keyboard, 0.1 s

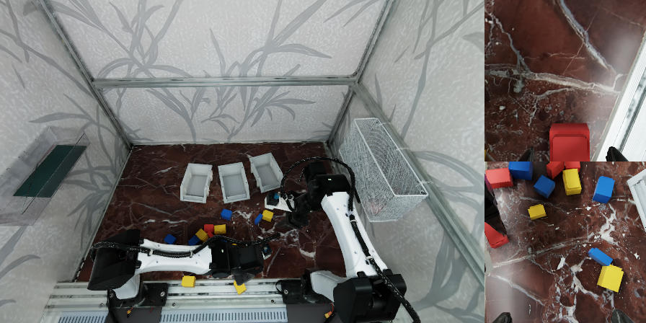R 121 665 304, -59 81 4, 5 -1 100, 64. L 16 829 185, 35 92 16, 42 0 -91, 46. Camera 886, -1 78 63, 100 1 0

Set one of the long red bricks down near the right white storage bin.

R> x1 L> d1 f2 s1 k1 x1
